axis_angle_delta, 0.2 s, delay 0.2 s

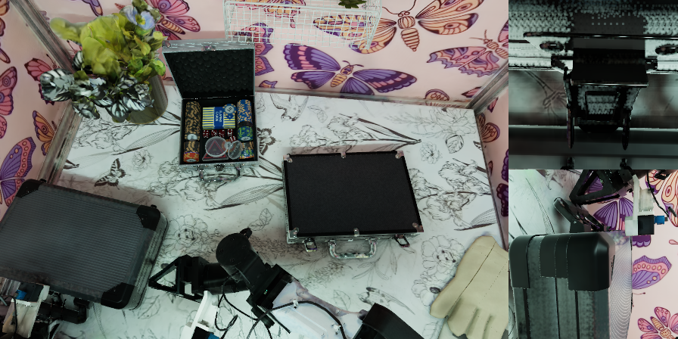R 185 163 111, -20 95 -25, 7 27 96, 82. L 97 413 23, 46 -5 -89, -11 -99 0, 27. Camera 141 -17 775, 42 5 -91, 10 -100 -1

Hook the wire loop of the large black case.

right position: 0.0 0.0 0.0; rotation: 0.76 -0.65 0.01 0.1; gripper: 8.2
left position: 0.5 -0.1 4.0; rotation: -0.49 -0.86 -0.13 0.7; gripper: 2.5
